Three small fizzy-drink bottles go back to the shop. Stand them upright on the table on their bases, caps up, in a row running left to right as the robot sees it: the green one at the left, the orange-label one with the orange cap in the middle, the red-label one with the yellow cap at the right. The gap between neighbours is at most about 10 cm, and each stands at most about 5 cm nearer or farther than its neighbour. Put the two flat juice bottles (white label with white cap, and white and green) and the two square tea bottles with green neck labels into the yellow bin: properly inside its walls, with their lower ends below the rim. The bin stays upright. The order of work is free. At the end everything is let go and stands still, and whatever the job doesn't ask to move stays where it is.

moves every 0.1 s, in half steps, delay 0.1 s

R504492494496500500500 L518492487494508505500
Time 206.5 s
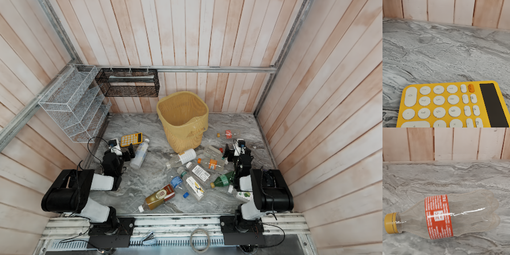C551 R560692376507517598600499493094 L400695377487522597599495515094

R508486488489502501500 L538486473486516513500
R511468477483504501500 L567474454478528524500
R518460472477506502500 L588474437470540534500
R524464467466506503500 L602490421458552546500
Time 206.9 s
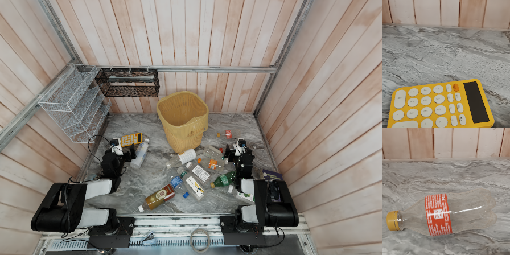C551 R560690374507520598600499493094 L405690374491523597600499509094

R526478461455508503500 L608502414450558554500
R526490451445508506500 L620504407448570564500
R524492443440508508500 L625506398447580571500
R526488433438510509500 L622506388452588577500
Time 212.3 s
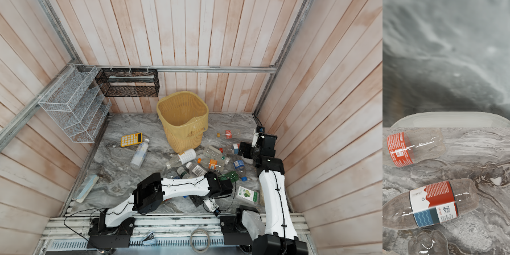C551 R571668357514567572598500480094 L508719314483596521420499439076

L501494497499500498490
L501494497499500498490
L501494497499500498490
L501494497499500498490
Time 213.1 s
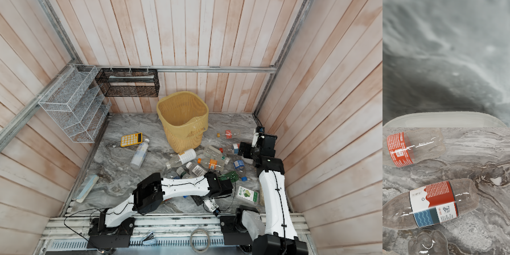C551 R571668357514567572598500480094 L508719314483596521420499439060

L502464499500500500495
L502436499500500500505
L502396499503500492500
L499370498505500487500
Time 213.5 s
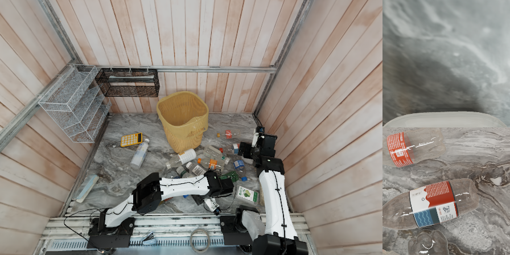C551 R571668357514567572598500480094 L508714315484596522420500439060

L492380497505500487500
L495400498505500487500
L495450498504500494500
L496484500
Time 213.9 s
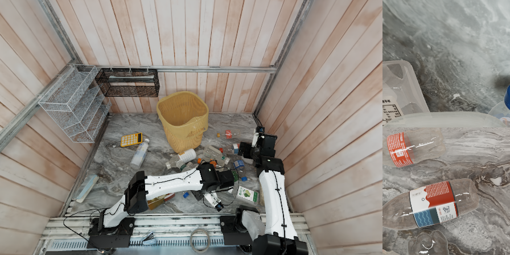C551 R571668357514567572598500480094 L508696315494597524421510439060

hold
L503504501
L503504501
L503504501
L504504500
L504504500
L504504500
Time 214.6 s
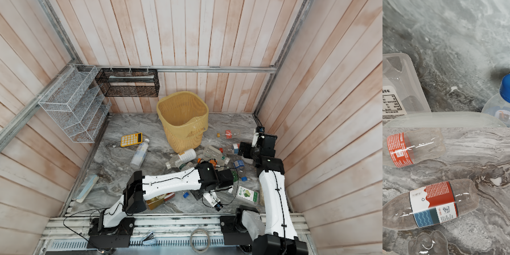C551 R571668357514567572598500480094 L508694315494597524421510439060

L503508501
L500510500
L500510500
L502510499
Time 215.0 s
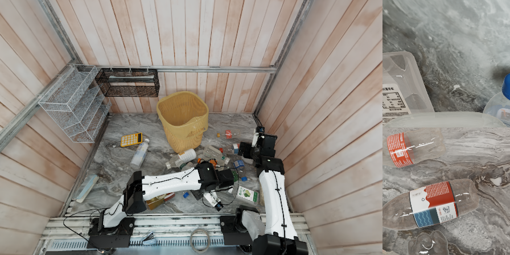C551 R571668357514567572598500480094 L508694315494597525421511440060

L489478514505494496500
L478444528512490488500
L461394549522482476500
L444346566532474465500
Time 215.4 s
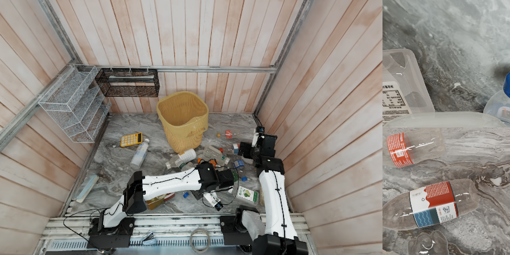C551 R571668357514567572598500480094 L507693316494596527421512439060

L436312580537468456500
L432306587541466455500
L434320586540466457500
L439326588539468460500
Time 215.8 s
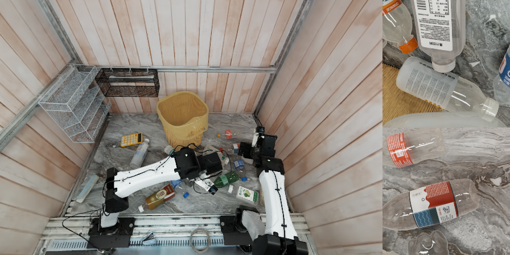C551 R571668357514567572598500480094 L499668326507590543435536434060

L450330596539474460500
L456326604540480462500
L473344614539490460500
L494368620537498461500
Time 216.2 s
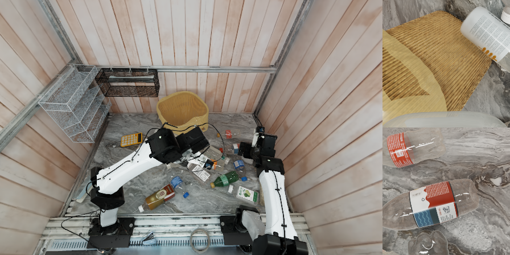C551 R571668357514567572598500480094 L494642341519578560455561435060

L518422615527504468500
L539442608522510466500
L551452595518514463500
L554450587516514459500
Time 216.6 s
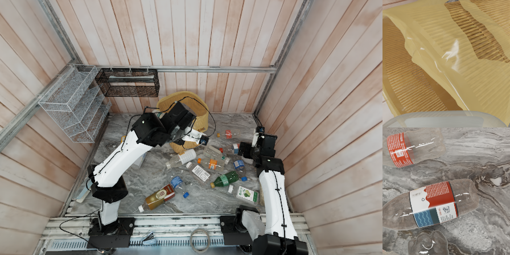C551 R571668357514567572598500480094 L492631358527567569465574442060

L555448585517512455500
L553452586514512454500
L549454587511508448500
L545456587507504444500
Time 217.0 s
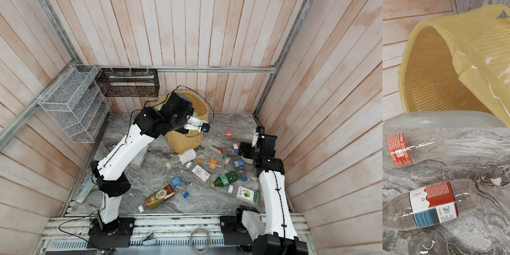C551 R571668357514567572598500480094 L497629370538560571476580445060

L540460585500498438500
L534466583496494434500
L527470578489490433500
L518468573485486430500
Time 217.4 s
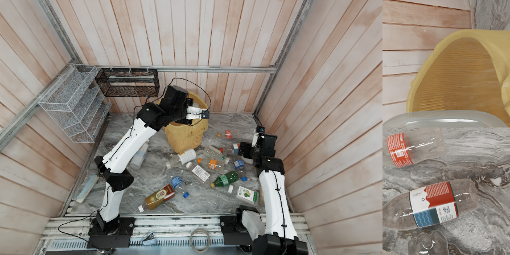C551 R571668357514567572598500480094 L500629383547553570496581441060

L511472567481484431500
L507472563481482431500
L502472561480480432500
L498478563479478435500
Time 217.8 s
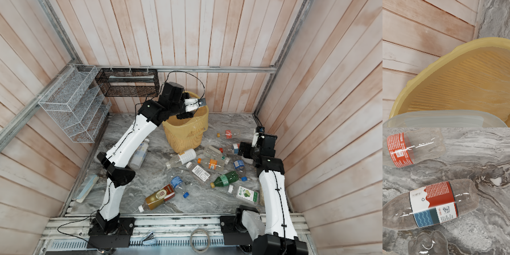C551 R571668357514567572598500480094 L499631392552550570523570433060

L493492571474476435500
L487502581471472434500
L480510589471468434500
L472514592471464434500
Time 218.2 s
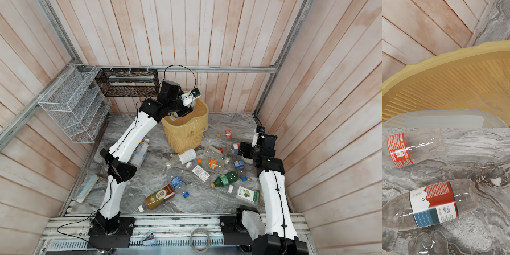C551 R571668357514567572598500480094 L496637402552550569549549428060

L478524581474462444500
L483540572474462453500
L494548549475466465500
L496552535477466475500
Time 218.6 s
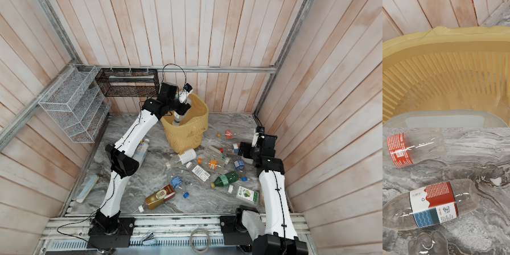C551 R571668357514567572598500480094 L492646413548552570569526433060

L492550517477466484500
L492550506478466490500
L493544499481470493500
L497540493484474494500
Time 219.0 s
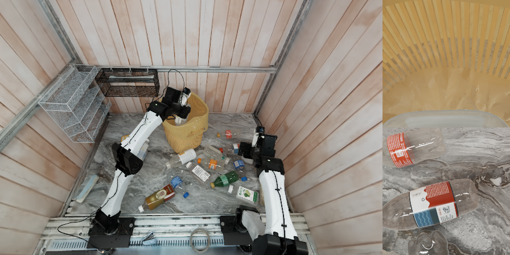C551 R571668357514567572598500480094 L491660415538563568582511444060

L499532494489480496500
L498530496490482498500
L496512502497488497500
L499500507500492496500
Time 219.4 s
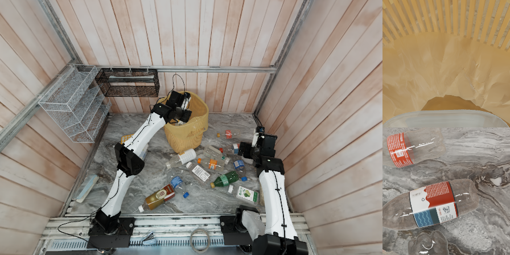C551 R571668357514567572598500480094 L490667413531569565587507451060

L501492511504494494500
L503488512506496495500
L504486514506498495500
L506486513506498495500
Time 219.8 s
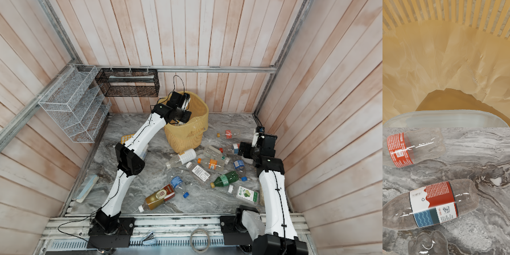C551 R571668357514567572598500480094 L490668412530571564588506453061

L505486511506500495500
L503488507506500495500
L503490507505500496500
L499486503
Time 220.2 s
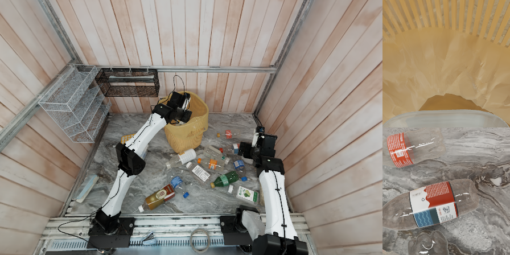C551 R571668357514567573598500480094 L490669414530569565588506453061

L499472503506500495500
L498474501505500497500
L499478498
L498480496
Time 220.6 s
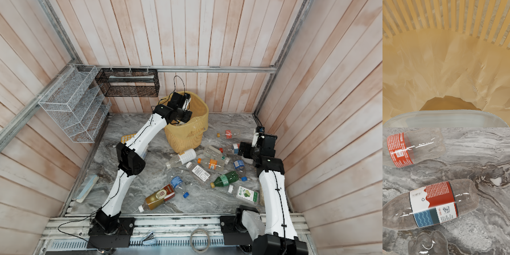C551 R571668357514567573598500480094 L491670414530569566588506453061

L497480497
L497482497504500498522
L497486497502500499522
L497494497500500500513
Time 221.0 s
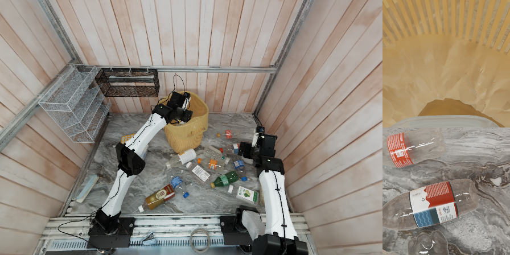C551 R571668357514567573598500480094 L491667414531568567588506453075

L499508498
L500516500
L500516500
L503480505507510497500
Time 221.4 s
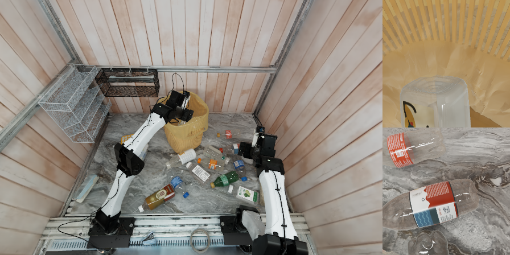C551 R571668357514567573598500480094 L491665414531567568588505453081

L506444513516520492500
L510390513534536488500
L507336515551548485500
L505318496554552488500
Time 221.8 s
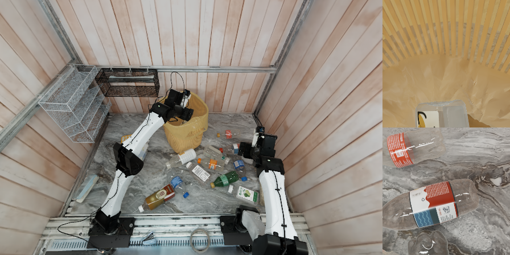C551 R571668357514567573598500480094 L491660415538562569584507447081

L506324475554554493500
L520364438543556507505
L530400407533558518505
L539450371520562533505
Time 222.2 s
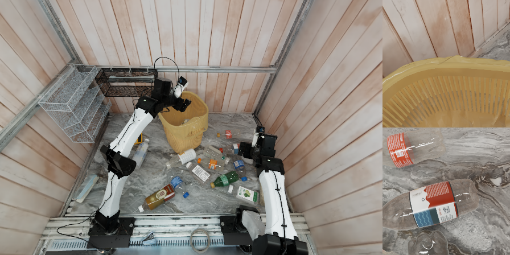C551 R571668357514567573598500480094 L490634411556543571571520432084

L546492342509564547500
L553536321502570561500
L550562314502574570500
L536592322503578578500
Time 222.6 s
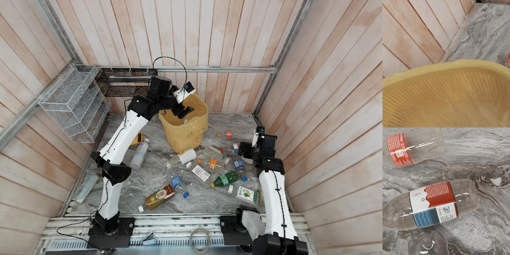C551 R571668357514567573598500480094 L497627389565549557543538418088

L525610330506582583500
L513634344501584583500
L503650355496582581500
L493660371490578578500
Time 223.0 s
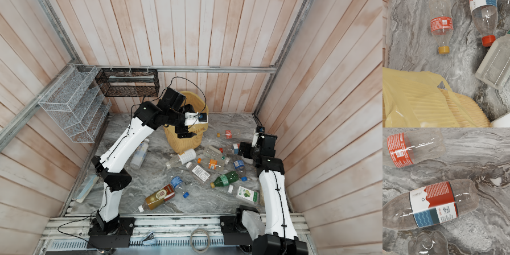C551 R571668357514567573598500480094 L503641363561572533492548413088

L485658383486574570500
L483638402484564560500
L484630417482554552500
L487602440484540541500
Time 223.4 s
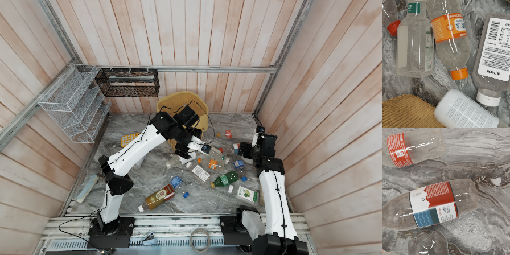C551 R571668357514567573598500480094 L502660346543590512449535421088

L488594455483530534500
L491572471485520525500
L491558480487512519500
L492546484487508515500
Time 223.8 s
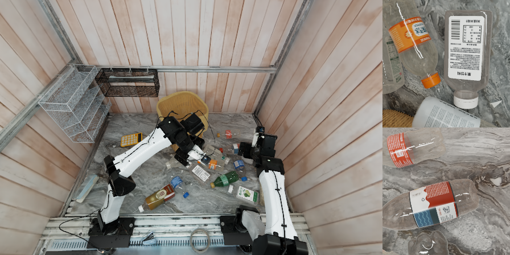C551 R571668357514567573598500480094 L502667341534594505436527428088

L492544484487506515500
L492544484487506515500
L492544484487504515500
L496538486488504512500
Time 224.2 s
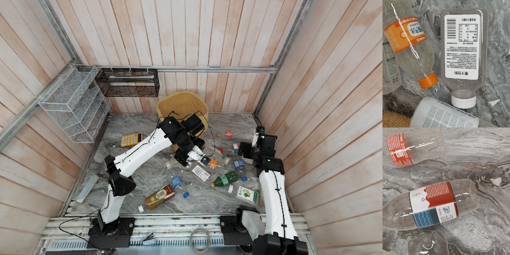C551 R571668357514567573598500480094 L501668340532595504434525429088

L497526488491502509500
L498510492
L499498494
L502494495
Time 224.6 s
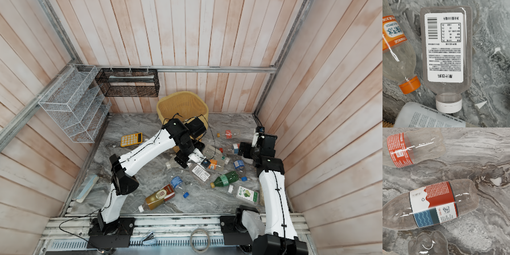C551 R571668357514567573598500480094 L500673339527596500432519429088

L503494497
L501494497
L502494499
L501496502
